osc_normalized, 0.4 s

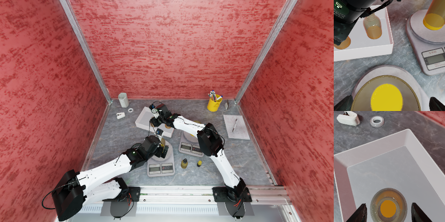R 462 150 82, 51 56 -65, 74 -67 0, 53. L 243 95 130, 67 -38 -64, -48 -88 2, 90. Camera -129 55 872, 65 0 -76, 0 -100 0

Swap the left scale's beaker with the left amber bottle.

[-0.001, -0.002, -0.003, 0.000, 0.000, 0.000, -0.15, -0.002, 0.000, -0.001, 0.006, 0.006, -0.009, -1.00]
